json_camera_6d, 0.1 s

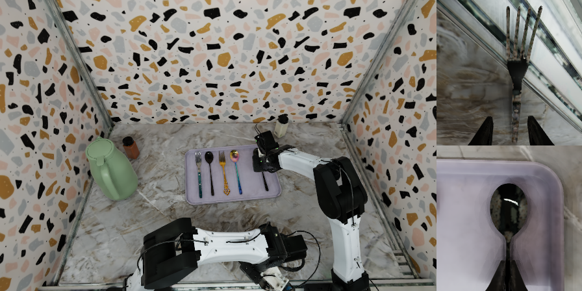R 182 82 1042, -6 19 98, 99 -8 8, 4. L 113 378 763, -4 59 81, -68 57 -46, 40. Camera 875, 0 -64 -77
{"right": {"position": [0.182, 0.082, 1.042], "rotation": [-0.093, -0.979, 0.182, 0.994, -0.080, 0.076], "gripper": 0.004}, "left": {"position": [0.113, 0.378, 0.763], "rotation": [0.733, 0.568, -0.375, -0.679, 0.574, -0.458], "gripper": 0.040}}

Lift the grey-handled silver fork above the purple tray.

{"right": {"position": [0.182, 0.082, 1.042], "rotation": [-0.093, -0.979, 0.182, 0.994, -0.080, 0.077], "gripper": 0.000}, "left": {"position": [0.107, 0.398, 0.782], "rotation": [0.708, 0.594, -0.381, -0.703, 0.542, -0.460], "gripper": 0.040}}
